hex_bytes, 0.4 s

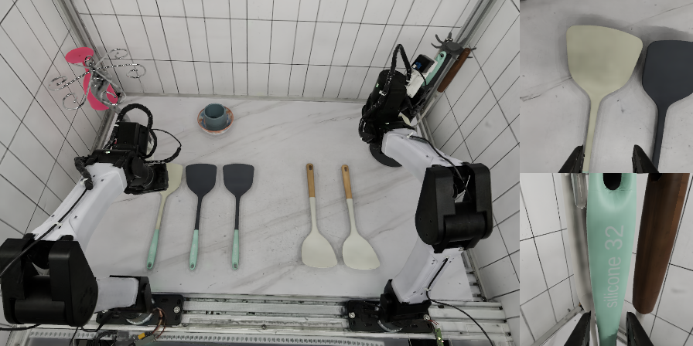R 430 547 619, 82 1 57, 57 1 -82, 24. L -257 727 427, 3 93 38, 99 -9 14, 35. Camera 850, 2 84 54, 100 -2 0

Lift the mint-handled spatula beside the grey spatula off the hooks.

7FE8057F67FD7F57D5C027FF80B7FB8048197F79BC
